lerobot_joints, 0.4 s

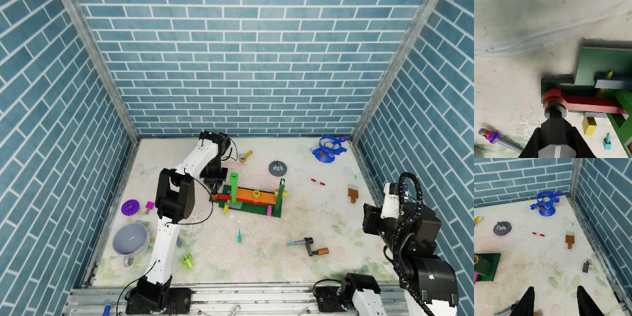R joints -8 29 54 -57 4 1, 188 -342 292, 84 -17 -52, -20 -98 1, 42. L joints -22 136 124 -86 1 -14, 396 144 82, -14 4 -99, -13 -99 -2, 30. Camera -126 62 903, 64 -1 -77, -1 -100 1
{"right_j1.pos": -7.7, "right_j2.pos": 28.6, "right_j3.pos": 54.0, "right_j4.pos": -56.6, "right_j5.pos": 3.7, "right_j6.pos": 1.4, "right_grip.pos": 44, "left_j1.pos": -21.8, "left_j2.pos": 136.1, "left_j3.pos": 123.7, "left_j4.pos": -85.8, "left_j5.pos": 0.8, "left_j6.pos": -14.2, "left_grip.pos": 32}

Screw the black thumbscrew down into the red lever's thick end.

{"right_j1.pos": -7.7, "right_j2.pos": 28.6, "right_j3.pos": 54.0, "right_j4.pos": -56.6, "right_j5.pos": 3.7, "right_j6.pos": 1.4, "right_grip.pos": 45, "left_j1.pos": -21.8, "left_j2.pos": 132.5, "left_j3.pos": 118.1, "left_j4.pos": -81.4, "left_j5.pos": 0.6, "left_j6.pos": -54.9, "left_grip.pos": 20}
